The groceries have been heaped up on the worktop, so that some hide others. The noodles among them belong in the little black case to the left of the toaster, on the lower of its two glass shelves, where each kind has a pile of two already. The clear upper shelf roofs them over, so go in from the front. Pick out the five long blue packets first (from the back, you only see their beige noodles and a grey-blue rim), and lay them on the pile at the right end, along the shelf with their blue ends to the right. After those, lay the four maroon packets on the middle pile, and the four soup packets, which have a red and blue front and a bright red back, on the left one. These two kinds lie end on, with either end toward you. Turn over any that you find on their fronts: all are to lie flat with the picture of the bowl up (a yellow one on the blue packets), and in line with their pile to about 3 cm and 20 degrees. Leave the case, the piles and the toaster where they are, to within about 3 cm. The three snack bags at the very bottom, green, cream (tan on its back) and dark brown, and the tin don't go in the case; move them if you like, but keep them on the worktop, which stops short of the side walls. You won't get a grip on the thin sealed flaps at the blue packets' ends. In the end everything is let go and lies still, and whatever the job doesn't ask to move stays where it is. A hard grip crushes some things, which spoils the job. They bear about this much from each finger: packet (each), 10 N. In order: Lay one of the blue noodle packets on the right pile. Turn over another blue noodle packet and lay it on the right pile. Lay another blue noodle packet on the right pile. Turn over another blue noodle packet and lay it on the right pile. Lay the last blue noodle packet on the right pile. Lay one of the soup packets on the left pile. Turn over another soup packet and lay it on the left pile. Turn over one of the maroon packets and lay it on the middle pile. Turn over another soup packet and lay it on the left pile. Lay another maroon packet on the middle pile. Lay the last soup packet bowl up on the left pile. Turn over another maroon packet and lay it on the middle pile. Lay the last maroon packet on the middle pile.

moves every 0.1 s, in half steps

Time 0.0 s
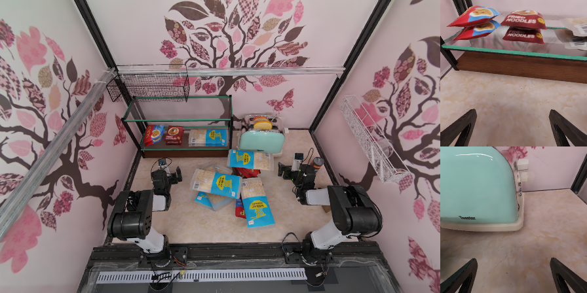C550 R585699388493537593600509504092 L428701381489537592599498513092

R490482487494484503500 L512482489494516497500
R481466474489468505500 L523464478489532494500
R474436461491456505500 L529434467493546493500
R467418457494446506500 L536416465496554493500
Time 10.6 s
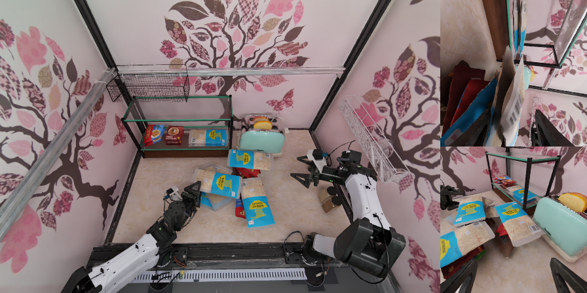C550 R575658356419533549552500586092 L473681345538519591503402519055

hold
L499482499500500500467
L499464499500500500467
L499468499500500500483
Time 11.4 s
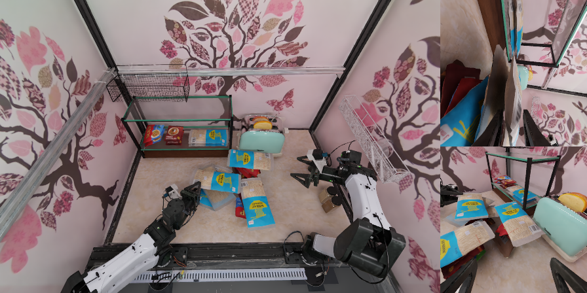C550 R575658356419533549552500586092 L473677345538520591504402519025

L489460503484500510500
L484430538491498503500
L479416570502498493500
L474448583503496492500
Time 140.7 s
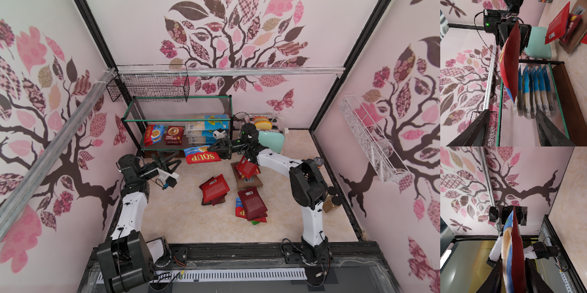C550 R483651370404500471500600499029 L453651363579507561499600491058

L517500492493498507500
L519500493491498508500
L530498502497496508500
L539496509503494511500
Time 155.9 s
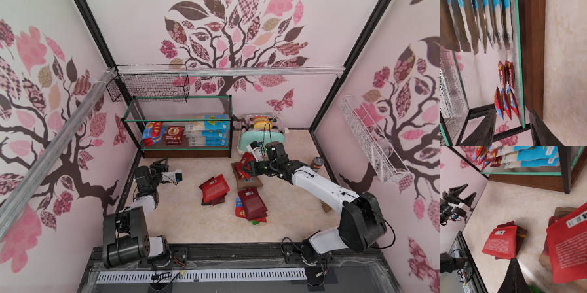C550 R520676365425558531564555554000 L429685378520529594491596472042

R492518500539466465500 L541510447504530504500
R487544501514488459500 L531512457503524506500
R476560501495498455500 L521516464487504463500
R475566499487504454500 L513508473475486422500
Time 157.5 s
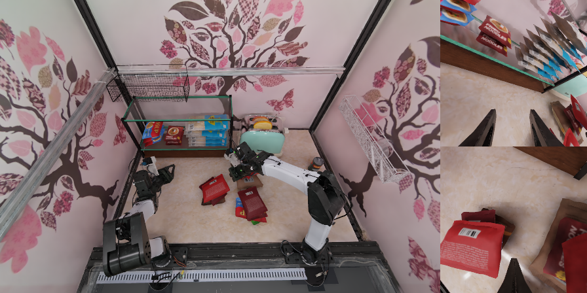C550 R508694366455587522577525558000 L435685374530528591576435495042

L500502486451458348500
L500502486451458348500
L523504464461484390500
L546508444476512432500
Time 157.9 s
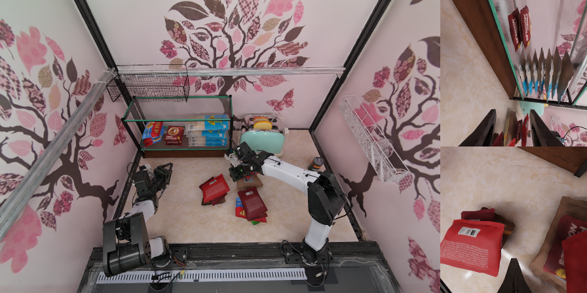C550 R508694365456587522578525558000 L436686372533528590520404522042

L545508446488522464500
L552508439496532482500
L558512431499538490500
L551514435500534494500
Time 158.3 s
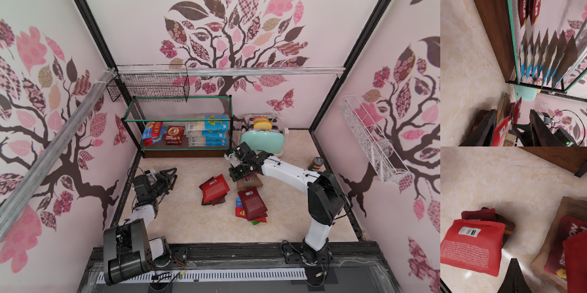C550 R508694365456587522578525558000 L443687365548526584511404524042

L555516430501538499500
L558518425503542500500
L548516435503534500500
L551518432504536502500
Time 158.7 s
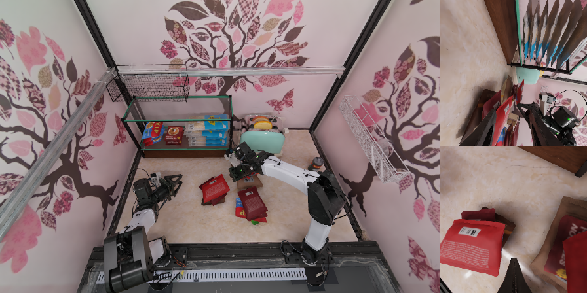C550 R508694365456587522578525558000 L450688358561526575513404523042

L554520429506540500500
L544518439504532502500
L547516439506532500500
L545514440507532502500
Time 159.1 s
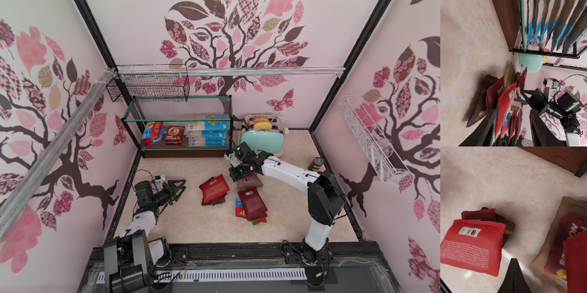C550 R508694365456587522578525558000 L454690352569526567515403521042

L547514439507532502500
L539514449506528500500
L535512453506524500500
L531512457506522500500
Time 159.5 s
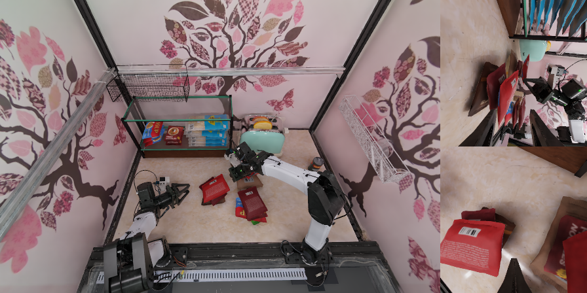C550 R508694365456587522578525558000 L460691347577525559518403518042

L529512458507522502500
L528510460507520502500
L525508462507518502500
L526506464507518499500
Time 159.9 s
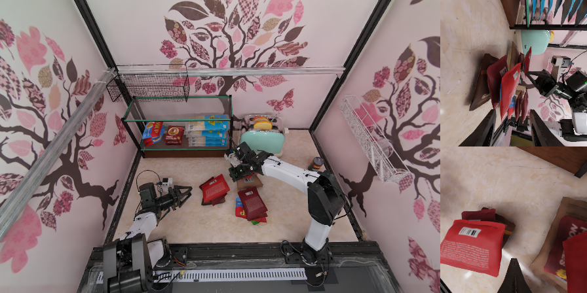C550 R508694365456587522578525558000 L462692344580526554520403516042

L525506465507518499500
L521506467507516499500
L516506471506512500500
L512506475504510499500
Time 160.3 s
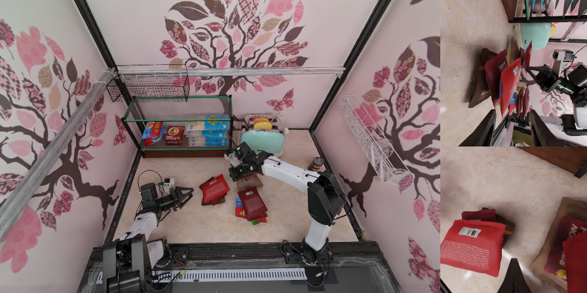C550 R508694365456587522578525558000 L464692342582525551521403514042

L510504476504508499500
L510504479504508499500
L510502479504506499500
L507502482504506499500
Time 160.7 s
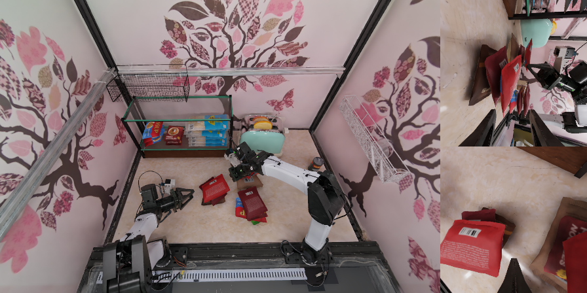C550 R508694365456587522578525558000 L465693341583525549521403513042

L506500489
L503500494
hold
hold
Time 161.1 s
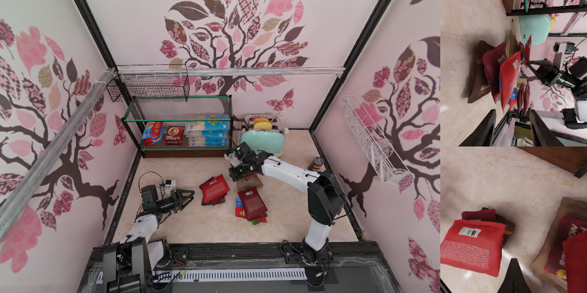C550 R508694365456587522578525558000 L465693339584524548521403511042

hold
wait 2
L498506510504498502505
L497510517508496506505
L500514520508496506500
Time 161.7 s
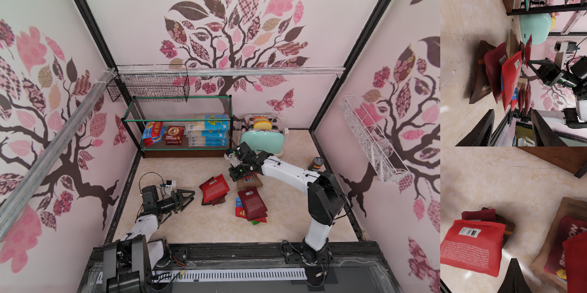C550 R508694365456587522578525558000 L466694340585524548521403510046

L500514520508496506500
L500514520507494504500
L498514518507494504500
L500510520507494504500
